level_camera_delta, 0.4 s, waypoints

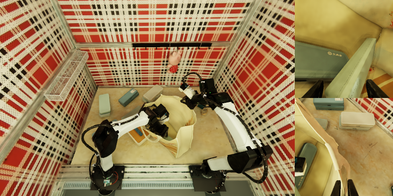R 221 592 465, -48 72 50, 66 -8 75, 9. L 96 763 319, 43 89 -14, 71 -43 -55, 58. Camera 886, 0 77 63, 100 1 0

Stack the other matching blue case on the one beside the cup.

R500500500500500500491 L502504497497499500501
